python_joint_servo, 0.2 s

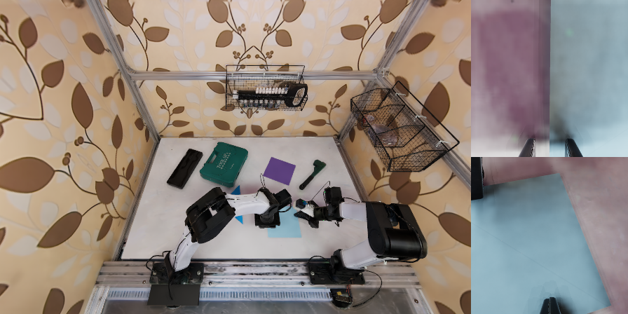R joints -5 88 26 -13 -45 -73, 234 -204 15, 23 69 -69, 96 -28 3, 0. L joints -61 121 83 -46 5 -60, 188 -61 15, -2 -13 -99, -2 -99 13, 22. Camera -120 70 883, 63 1 -78, 0 -100 -1
right.servo_j([-0.082, 1.535, 0.448, -0.234, -0.779, -1.276])
right.gripper.move(0.000)
left.servo_j([-1.065, 2.104, 1.443, -0.801, 0.084, -1.050])
left.gripper.move(0.022)

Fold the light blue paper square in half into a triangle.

right.servo_j([-0.076, 1.544, 0.438, -0.256, -0.763, -1.273])
left.servo_j([-1.080, 2.122, 1.481, -0.767, 0.102, -1.066])
